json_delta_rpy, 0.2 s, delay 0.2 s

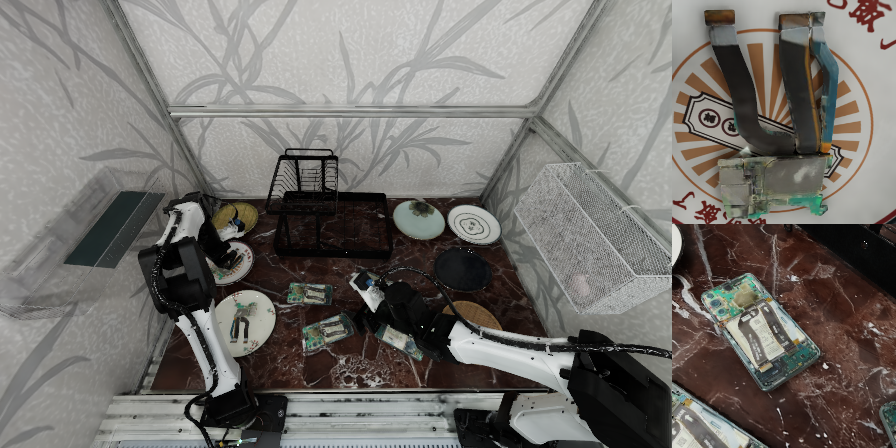R 254 43 121, 50 69 -52, 81 -58 1, 94. L 391 484 71, 0 3 -100, -56 -83 -3, 94. Camera -42 80 795, 64 4 -77, 6 -100 0

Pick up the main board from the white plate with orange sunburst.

{"right": {"grip": 1.00}, "left": {"position": {"x": 0.6, "y": 0.1, "z": -0.3}, "grip": 1.00}}
